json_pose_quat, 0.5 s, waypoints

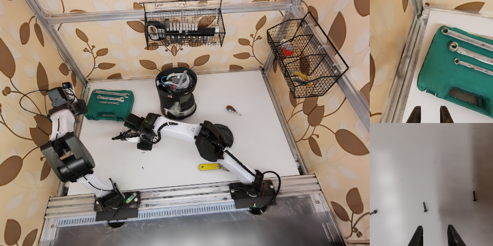R 239 184 61, 6 30 -95, 99 -12 2, 26. L 424 474 173, 69 13 -71, 18 -98 -1, 19. Camera -190 -1 956, 52 -2 -86, -8 -100 -2
{"right": {"position": [0.239, 0.184, 0.061], "rotation": [0.095, -0.739, -0.656, -0.125], "gripper": 0.026}, "left": {"position": [0.424, 0.474, 0.173], "rotation": [0.039, -0.922, -0.082, -0.376], "gripper": 0.019}}

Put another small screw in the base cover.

{"right": {"position": [0.229, 0.191, 0.024], "rotation": [0.092, -0.731, -0.669, -0.102]}}
